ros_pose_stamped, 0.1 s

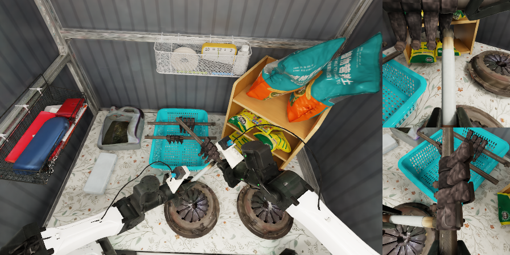R 281 -81 265, 55 51 -65, 68 -73 1, 16. L 244 21 191, 56 -79 -25, -81 -58 2, 15. Camera -47 17 871, 62 2 -78, 6 -100 2
right_pose: {position: {x: 0.2810, y: -0.0812, z: 0.2648}, orientation: {x: -0.845, y: -0.336, z: -0.387, w: 0.150}}
right_gripper: {position: 0.0155}
left_pose: {position: {x: 0.2442, y: 0.0209, z: 0.1907}, orientation: {x: 0.706, y: -0.356, z: 0.540, w: 0.287}}
left_gripper: {position: 0.0145}

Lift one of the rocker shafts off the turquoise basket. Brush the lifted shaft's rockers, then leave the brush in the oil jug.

right_pose: {position: {x: 0.2810, y: -0.0813, z: 0.2649}, orientation: {x: -0.845, y: -0.337, z: -0.388, w: 0.150}}
right_gripper: {position: 0.0000}
left_pose: {position: {x: 0.2399, y: 0.0262, z: 0.2136}, orientation: {x: 0.687, y: -0.348, z: 0.565, w: 0.295}}
left_gripper: {position: 0.0000}
